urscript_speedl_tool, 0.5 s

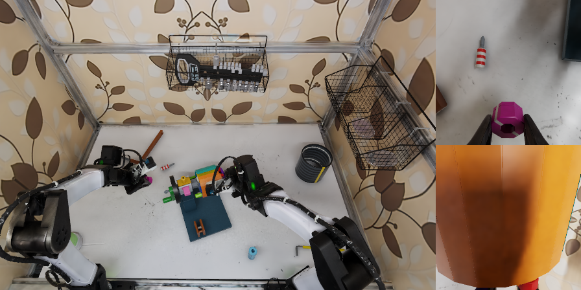R 23 750 470, -39 61 69, -19 -78 59, 20. L -298 828 495, 42 82 39, 49 15 -86, 31. Camera 901, -1 78 63, 100 2 0

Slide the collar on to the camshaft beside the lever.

speedl(in_tool([0.000, -0.001, 0.000, 0.00, 0.00, 0.00]), a=5) # right
rq_move(255) # right
speedl(in_tool([0.025, 0.057, -0.038, 0.14, 0.60, 0.36]), a=5) # left
rq_move(255) # left
